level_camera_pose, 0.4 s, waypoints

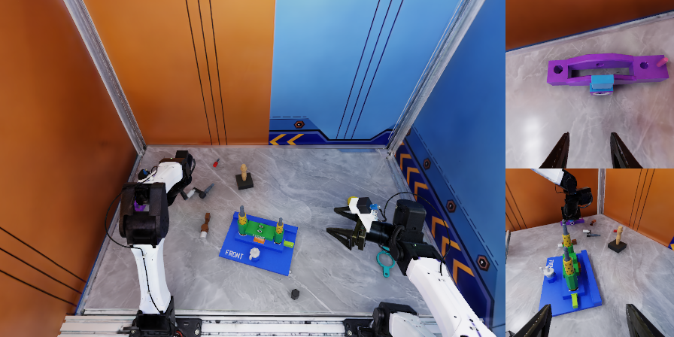R 232 668 381, -85 24 46, 48 1 88, 68. L -356 810 560, -65 76 9, 22 7 97, 41. Camera 872, -1 75 66, 100 1 0
R558667345415524546548501588068 L411703390435576509522507597041

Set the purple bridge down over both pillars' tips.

R558667345414524546547501588068 L410700394433573515521499598042
